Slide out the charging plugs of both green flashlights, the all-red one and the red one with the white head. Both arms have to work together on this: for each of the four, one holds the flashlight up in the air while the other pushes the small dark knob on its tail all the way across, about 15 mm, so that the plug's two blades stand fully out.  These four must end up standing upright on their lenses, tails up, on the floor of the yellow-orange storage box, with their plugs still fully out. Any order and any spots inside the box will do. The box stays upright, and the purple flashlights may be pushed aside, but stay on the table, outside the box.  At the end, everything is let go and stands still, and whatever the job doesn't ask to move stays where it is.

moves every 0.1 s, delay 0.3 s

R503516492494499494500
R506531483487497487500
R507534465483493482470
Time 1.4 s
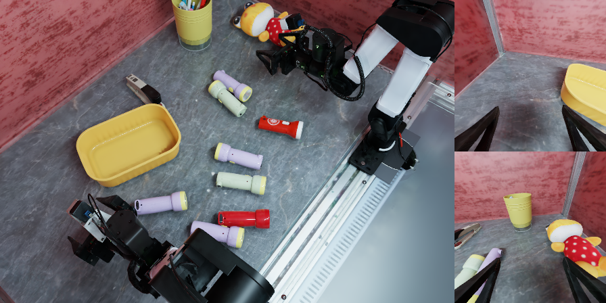C559 R531690449428518567569505573090 L427695323418532548549494587090

R506529449482489481470
R506526432481485478483
R510531423480483475500
R516532418480481471500
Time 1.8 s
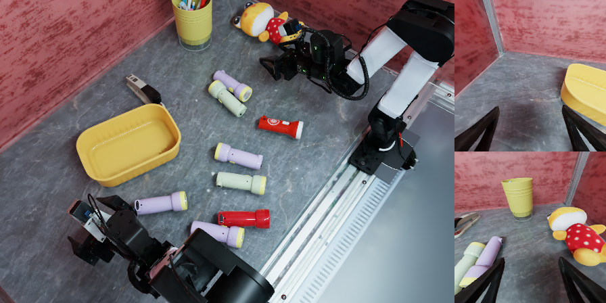C559 R533695444429532562567505574069 L427695323418532548549494587090

R521528418482480469500
R521514426488480473500
R520502434492481477500
R517498453495486483500
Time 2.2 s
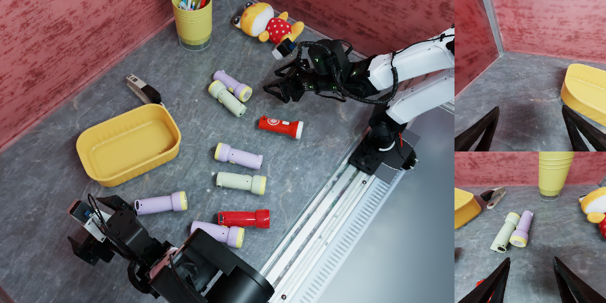C559 R532699419425553539549506587061 L427695323418532548549494587090

R513496469497491487500
R510497486499497492500
R506496495500499496500
R502494500
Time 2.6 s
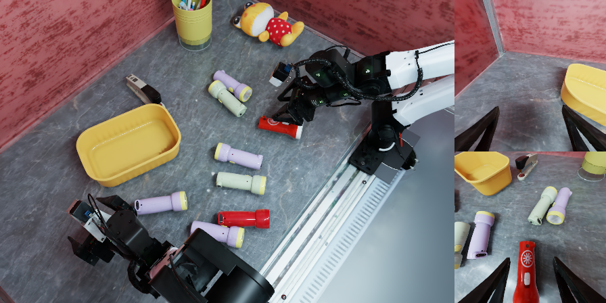C559 R535699398430569517528505596061 L427695323418532548549494587090

R499491501
R497490501
R497490501
R497490501
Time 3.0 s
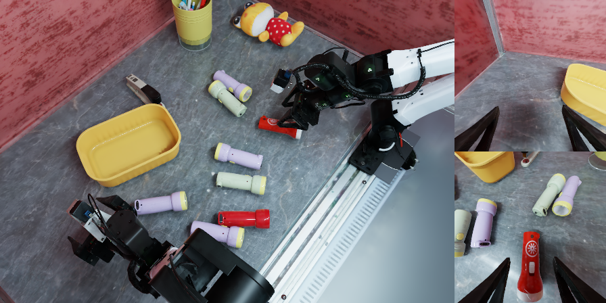C559 R538701396434574515526504596061 L427695323418532548549494587090

R497493501
R499497500
hold
hold
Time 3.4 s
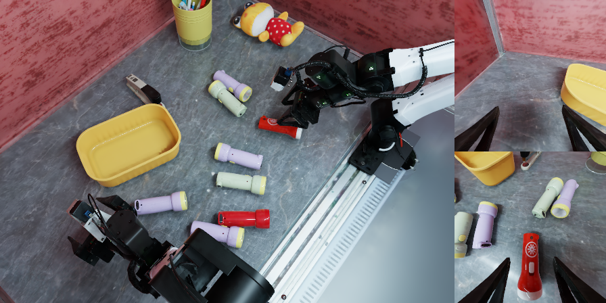C559 R537699396433573516526504596061 L427695323418532548549494587090

hold
R498505499499501498500 L511509509495510496500
R495510498498501495500 L523518518490521492500
R493526496497501487500 L535512531488534491460
R490537495497500481500 L542501541488544491460
R491541497497500479500 L548485552491552492460
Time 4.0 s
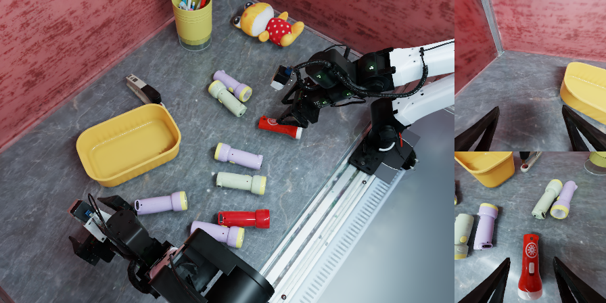C559 R537698396434573516527504596061 L428697324421535550552495586090

R492537500498500482500 L554479557493557491466
R493524502498500489500 L563479556495559488475
R494518502499500492500 L571480553497560486491
R496513501499500495500 L574481552500560483500
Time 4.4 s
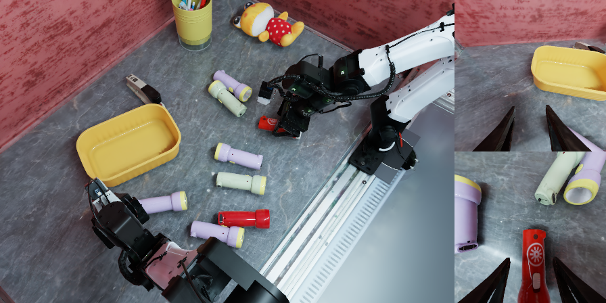C559 R536711394452587513528501596061 L438695336448547572580497560034

R497511500499500496500 L572481549501558480500
R499507501 L562482547503550480500
R501507501 L553482546504544481500
R503507500499500498460 L541490535503532484500
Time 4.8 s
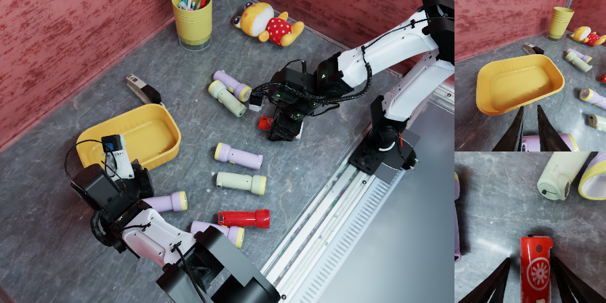C559 R534716395460591512528499596061 L453686355498550586599489508017

R504507500499500498460 L530495525502523487500
R504507499498500497460 L521498509501514491500
R504507499498500497463 L514497502501509494500
R505502497499499500463 L509496499502506496500
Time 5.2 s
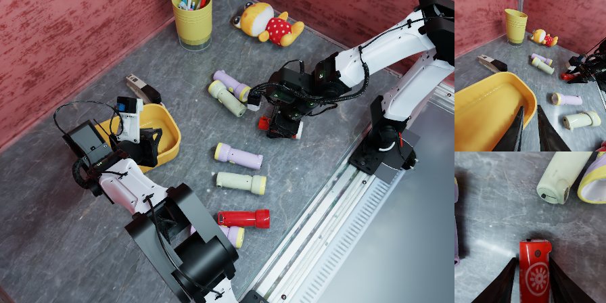C559 R533716395460591513528498596040 L464681371539545580592476469017

R507497496499498502463 L507496500502504497500
R510488489497491505490 L505496501502503497500
R512479482495484508490 L505496501502503497500
R494470478492473507490 L504497501501503498500
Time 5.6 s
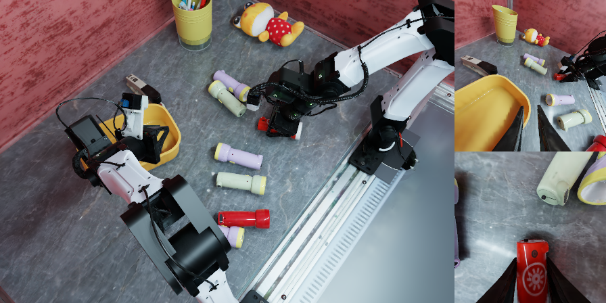C559 R532716395460591513528499596037 L467682372546544577588472463017

R478468478489464504490 L503498501
R453467481486456503490 L502499500
R435462482484450506490
R427463483484447512490
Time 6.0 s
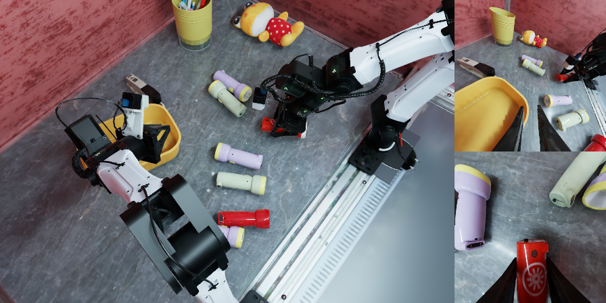C559 R533710391453588502514506599037 L468681373549542577587470461017

R429465482483446517490
R433470482484449521490
R435473483485452524490
R443477483488459524490
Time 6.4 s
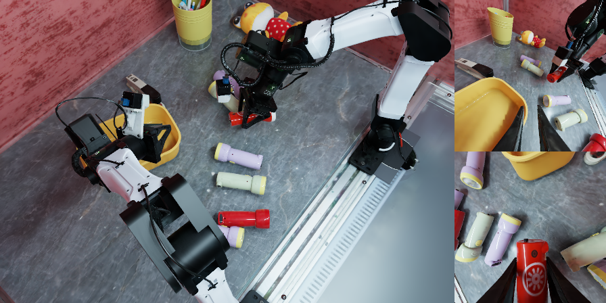C559 R509701391455584471473519595037 L469681373550541576586470460017

R450479483490465523490
R469482483492474518490
R481485484493481513490
R497489486494487507490
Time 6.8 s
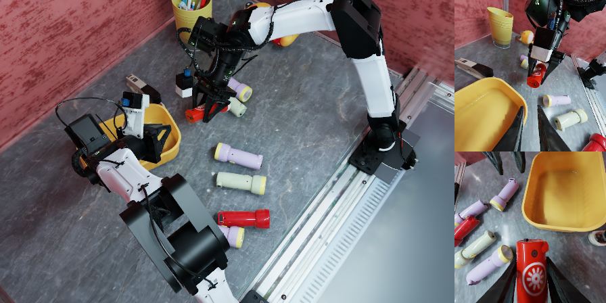C559 R484696390457571444433517573037 L469681373550541576586470460017

R502491489495492504490
R505493490495494502490
R504494491495496501490
R504494492495496501490
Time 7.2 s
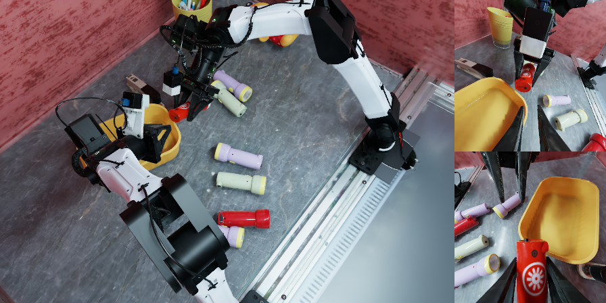C559 R475693389458564436421509560037 L469681373550541576586470460017

R504494492496497501490
R503495493496497500490
R501496495
R501497497
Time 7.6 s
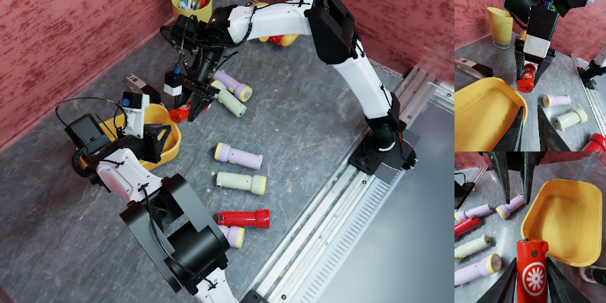C559 R476693388459563434419509558037 L469681373550541576586470460017

hold
hold
hold
hold
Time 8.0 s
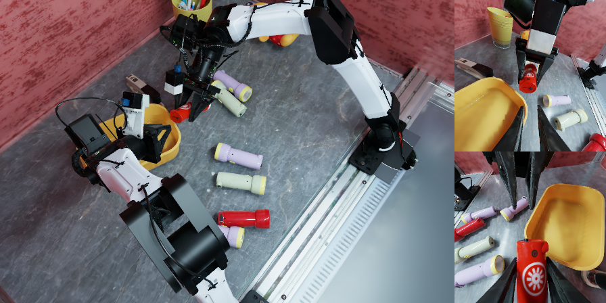C559 R476691387460560431418511556037 L469681373550541576586470460017

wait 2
L502501509502503503500
L505501518505507506500
L508504523504508505500
L510506522503507503500
L508506515501504501500
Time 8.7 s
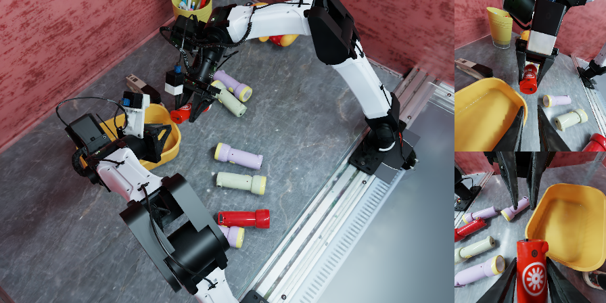C559 R477692386461560431418511556037 L469681374551541576586471458017

L506504510501503501500
L501500507
L498498505
L497497503
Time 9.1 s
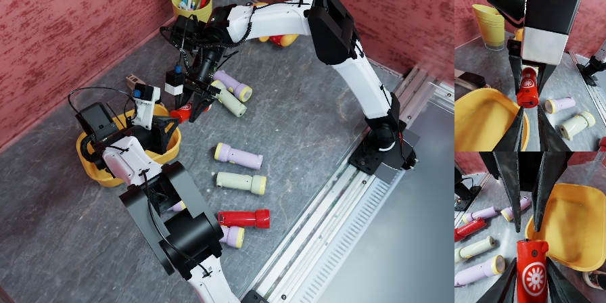C559 R477692386461560431418511556037 L473684380555541572583473452017

L498498502
L498499502
L498499502
L498499502
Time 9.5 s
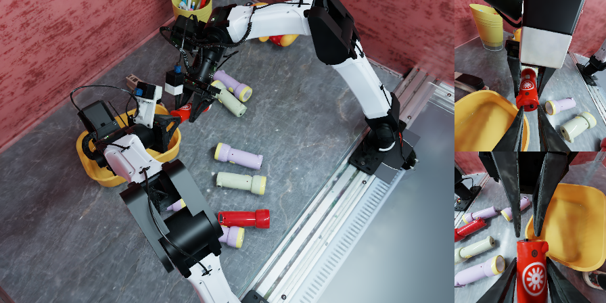C559 R477692386461560431418511556037 L473683381556541572583474451017

L498499502
L498499502
hold
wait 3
L503502503
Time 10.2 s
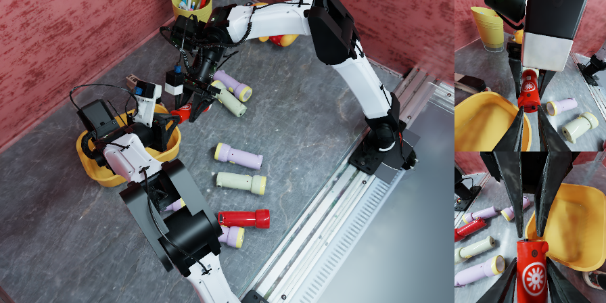C559 R477692386461560431418511556037 L473683381555541572583475450017

L506503506499501499500
L509506508498502499500
L510509508498503498500
L499509509499498501500
R499498497 L489509511500494504500
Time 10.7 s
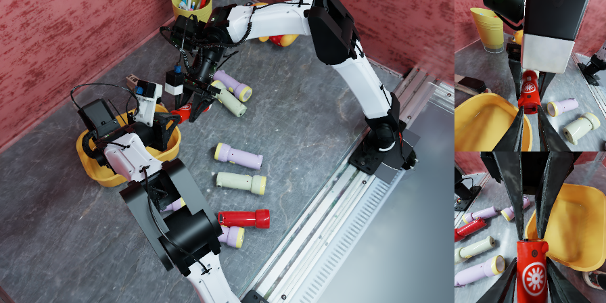C559 R477692387461561431418511556037 L473684382556541572583476450017

R499496496 L475509515500490508500
R500496494 L462511518501487510500
R502495493 L456512519501486512500
R503494491497498500490 L452511521501485514500
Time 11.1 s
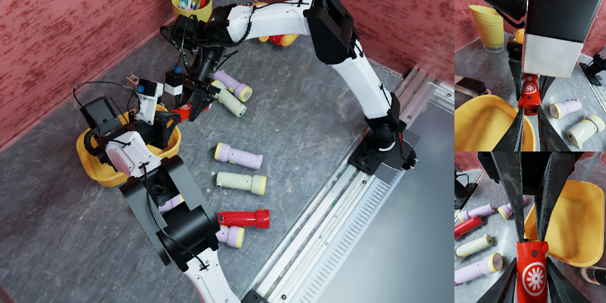C559 R476693388460562433419510558037 L473685384555541573583476450017

R503493489497497501490 L458508516501486512500
R505492487496497500490 L465506511500488511500
R507492484495496499490 L481503502499492506500
R508492483494496499490 L495500495499496502500
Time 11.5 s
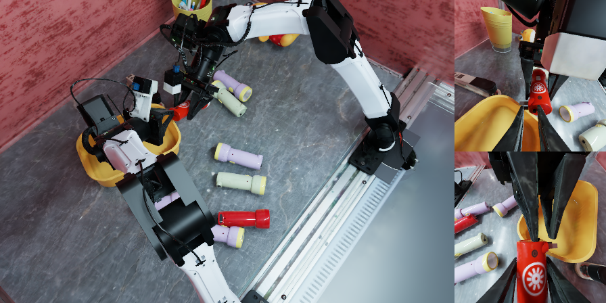C559 R475694391458564435420507560037 L468687388551542575586480454017

R509492483494496499490 L503495489498499499506
R509492483494496499490 L509491482498501497506
R507491485495496500490 L505487479498501497512
R503491490496497501490 L501483477500502498508
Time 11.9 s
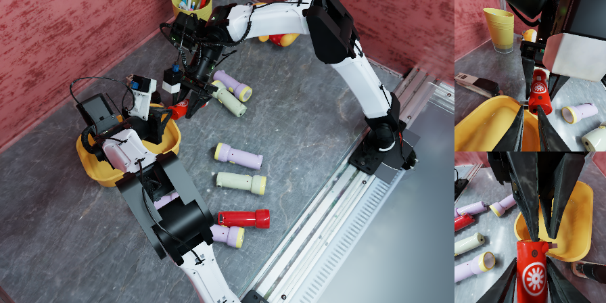C559 R474694391457564436420507560037 L467687389550543575587480454018

R501492497 L497484485497495495529
R499494504 L495487492493488491525
R498497509503502502490 L498490496487480484514
R497499513505503502490 L501491498483474478500
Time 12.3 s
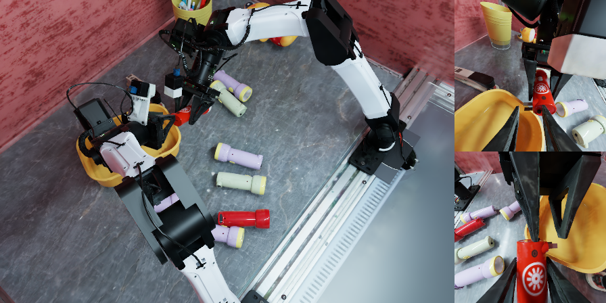C559 R477693385462560430418513556037 L468687384552543574586475455036

R497500513505503502490 L503490498481467473500
R497501511505503501490 L505489498480463470500
R497503509504502500490 L507488498482461466500
R497504506503502500490 L506487498485459464500
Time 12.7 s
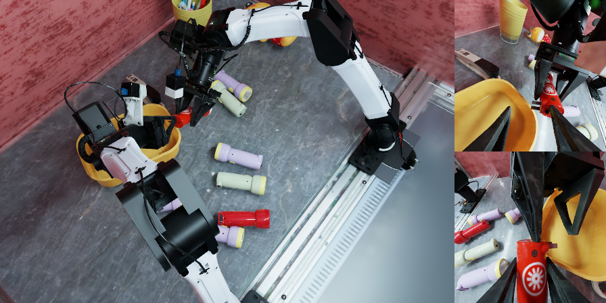C559 R477691383463558428417514554037 L466687382545546577587458475055

R498503503 L504486497489458462500
R498502502 L502483497492457462500
R500502501 L502481496495458463500
R501502500 L501480494498459463500
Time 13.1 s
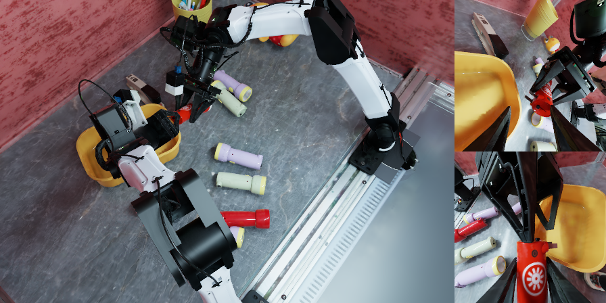C559 R477691386461560430418511556037 L469687381532551580571431515055

R501502500 L501481492500465468500
R502502499 L501484491502470472500
R502502499 L501485493503478480500
R501502500 L501487494503484486500
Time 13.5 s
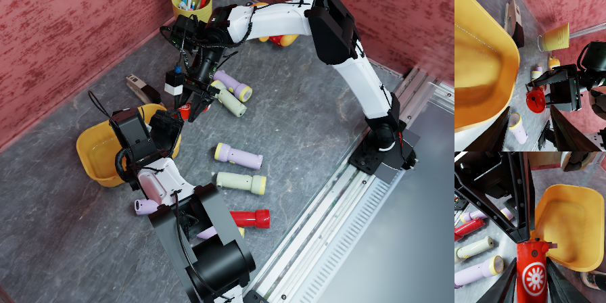C559 R476691387460560431418509556037 L472685379518550584532416543055

R500500500 L499488497503489492500
L499489497503493496500
L499490497503495499500
L500491497503497500500
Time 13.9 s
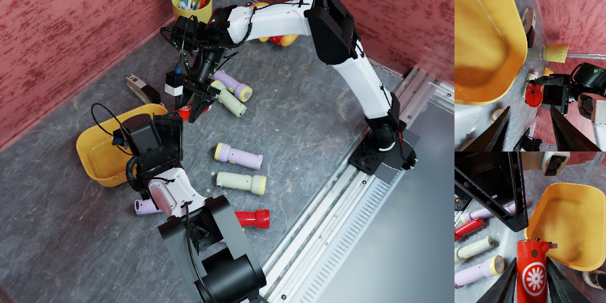C559 R477692387460561431418511557037 L473684377511549587506413548056

L500491497503497500500
L501490497503498500500
L501491498503498501500
L500494499
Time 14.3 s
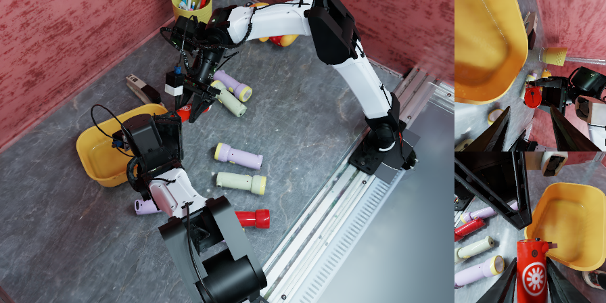C559 R477692387460561431418511557037 L473684377509548587502412548056

hold
hold
hold
hold
